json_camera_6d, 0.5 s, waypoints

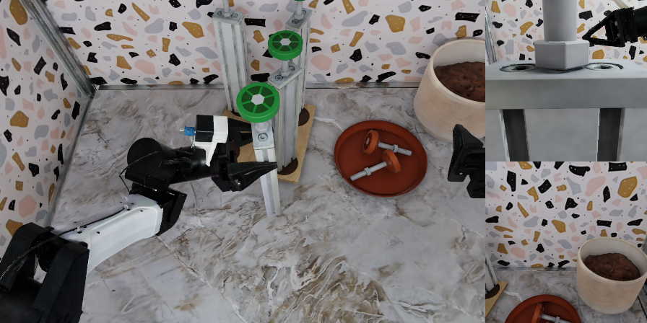R 349 -39 540, 7 -74 67, 99 0 -10, 86. L 39 -21 640, 96 -18 -21, 7 89 -46, 61. Camera 853, -8 -51 -85
{"right": {"position": [0.349, -0.039, 0.540], "rotation": [-0.077, -0.670, -0.738, 0.995, 0.000, -0.103], "gripper": 0.086}, "left": {"position": [0.039, -0.021, 0.640], "rotation": [-0.268, -0.426, -0.864, 0.071, 0.886, -0.458], "gripper": 0.061}}

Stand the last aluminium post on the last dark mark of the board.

{"right": {"position": [0.349, -0.039, 0.540], "rotation": [-0.077, -0.670, -0.738, 0.995, 0.000, -0.103], "gripper": 0.088}, "left": {"position": [-0.071, -0.065, 0.587], "rotation": [-0.287, -0.167, -0.943, 0.507, 0.809, -0.298], "gripper": 0.020}}
